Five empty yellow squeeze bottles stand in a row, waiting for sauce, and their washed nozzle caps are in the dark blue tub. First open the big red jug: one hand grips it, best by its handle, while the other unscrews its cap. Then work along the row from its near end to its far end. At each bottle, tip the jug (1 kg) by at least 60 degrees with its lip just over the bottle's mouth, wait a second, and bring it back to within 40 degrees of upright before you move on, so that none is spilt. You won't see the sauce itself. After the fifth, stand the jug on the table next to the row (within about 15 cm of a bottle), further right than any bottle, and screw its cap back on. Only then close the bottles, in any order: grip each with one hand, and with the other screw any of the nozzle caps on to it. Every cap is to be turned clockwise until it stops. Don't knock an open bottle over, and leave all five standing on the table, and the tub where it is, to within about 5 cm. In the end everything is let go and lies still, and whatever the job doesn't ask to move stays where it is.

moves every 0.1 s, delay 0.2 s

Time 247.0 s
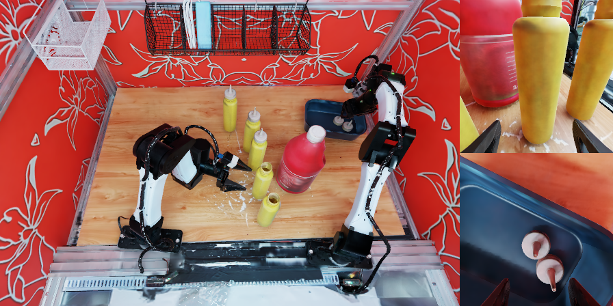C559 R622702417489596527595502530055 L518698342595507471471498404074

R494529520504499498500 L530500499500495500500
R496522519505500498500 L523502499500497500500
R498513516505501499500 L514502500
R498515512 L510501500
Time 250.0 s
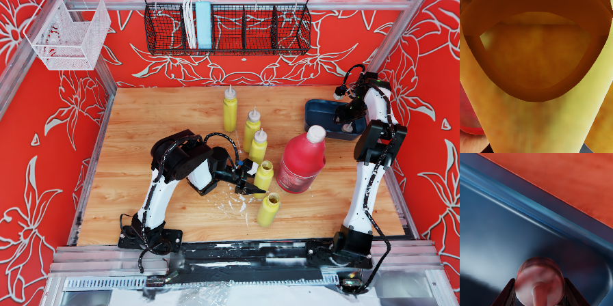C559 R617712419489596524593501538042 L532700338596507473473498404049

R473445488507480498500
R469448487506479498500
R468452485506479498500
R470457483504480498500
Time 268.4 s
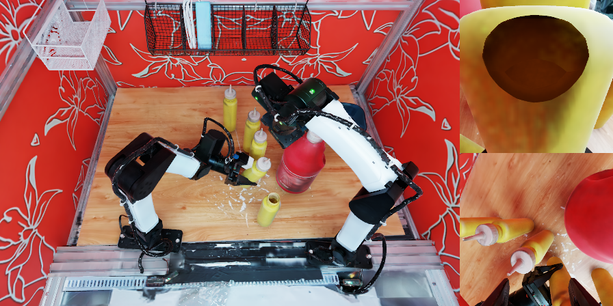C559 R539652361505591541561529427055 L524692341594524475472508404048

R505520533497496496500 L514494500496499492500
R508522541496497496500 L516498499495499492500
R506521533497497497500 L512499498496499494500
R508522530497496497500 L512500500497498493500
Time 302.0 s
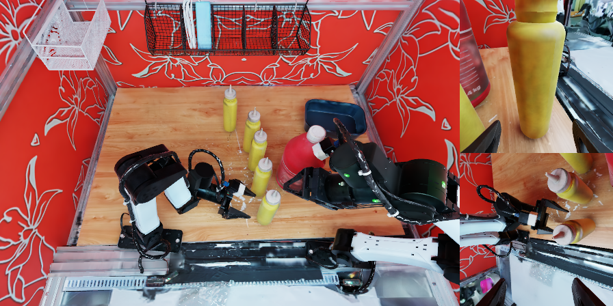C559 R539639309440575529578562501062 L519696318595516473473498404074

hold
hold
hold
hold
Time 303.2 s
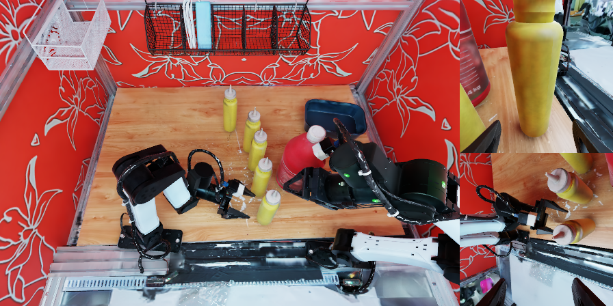C559 R539639309440575529578562501062 L518696318595516472472498404074

hold
hold
hold
hold
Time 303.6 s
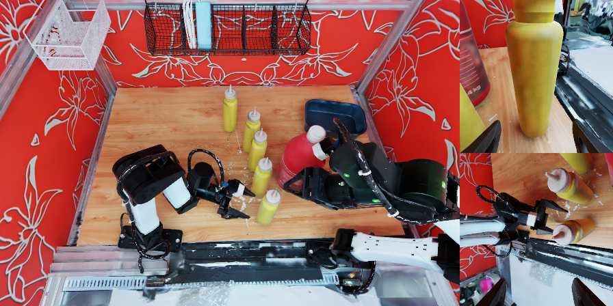C559 R539639309440575529578562501062 L518696318595516472472498404074

done
